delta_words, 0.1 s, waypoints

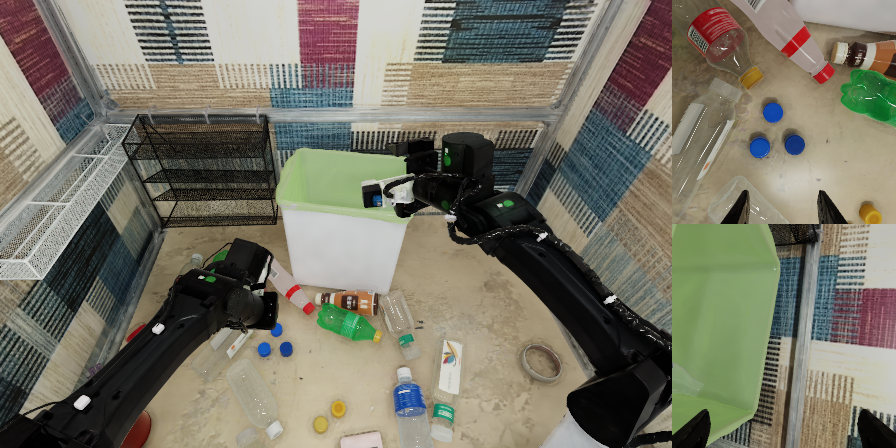R 116 398 547, -48 28 83, -10 -96 26, 92. L -140 637 365, 13 92 38, 99 -11 -6, 40. Camera 804, 1 71 70, 100 -1 0

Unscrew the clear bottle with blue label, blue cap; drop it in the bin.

R right 14 up 7 near 24 tipaway 1 open 1 L left 3 up 20 near 37 tipaway 2 cw 1 tipright 2 open 2
